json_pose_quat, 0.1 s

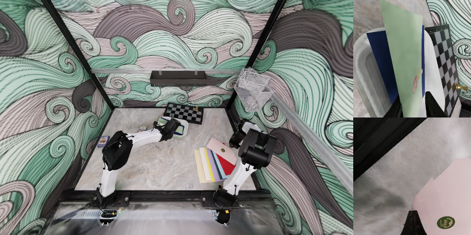R 318 -467 30, -4 4 -100, -80 59 5, 0. L 447 -4 96, 77 4 -64, 59 -43 69, 29. Camera -59 -63 801, 65 0 -76, 0 -100 0
{"right": {"position": [0.318, -0.467, 0.030], "rotation": [0.009, 0.450, -0.893, -0.026], "gripper": 0.000}, "left": {"position": [0.447, -0.004, 0.096], "rotation": [0.211, 0.759, 0.492, 0.371], "gripper": 0.029}}

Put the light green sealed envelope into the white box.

{"right": {"position": [0.314, -0.464, 0.026], "rotation": [0.013, 0.452, -0.892, -0.030]}, "left": {"position": [0.417, -0.004, 0.124], "rotation": [0.216, 0.750, 0.501, 0.375], "gripper": 0.030}}
